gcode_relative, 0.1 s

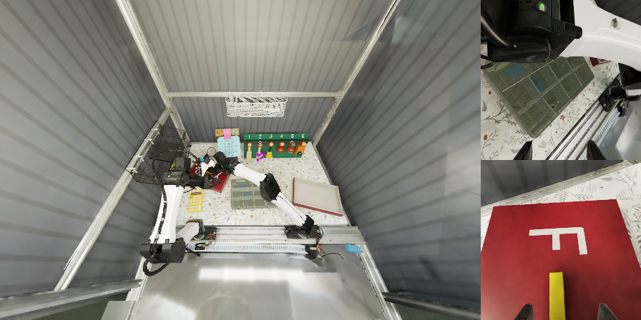R 400 276 107, 33 76 -56, 91 -41 -1, 45. L 195 178 278, 27 -77 -58, -51 -62 59, 40. Camera -147 49 897, 61 1 -79, -1 -100 -2

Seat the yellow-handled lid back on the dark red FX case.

T1 G91 G1 X0.1 Y-0.4 Z0.3 A0.0 B0.0 C0.0 S44.3
T2 G91 G1 X0.0 Y0.0 Z0.0 A0.0 B0.0 C0.0 S40.0
